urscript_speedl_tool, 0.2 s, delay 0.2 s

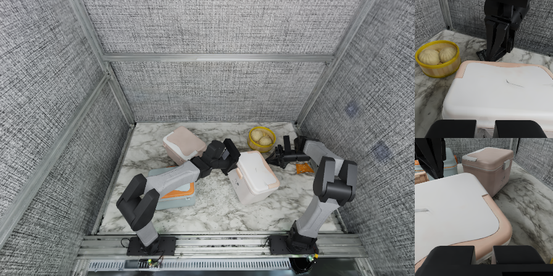R 301 782 479, -91 37 17, 19 0 98, 0. L 131 735 422, 82 47 33, 38 -2 -92, 0. Camera 900, 0 77 63, 100 0 0

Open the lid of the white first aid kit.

speedl(in_tool([0.003, 0.000, -0.001, 0.00, 0.00, 0.00]), a=5) # right
rq_move(255) # right
speedl(in_tool([0.000, -0.003, 0.003, 0.00, 0.00, 0.01]), a=5) # left
rq_move(255) # left
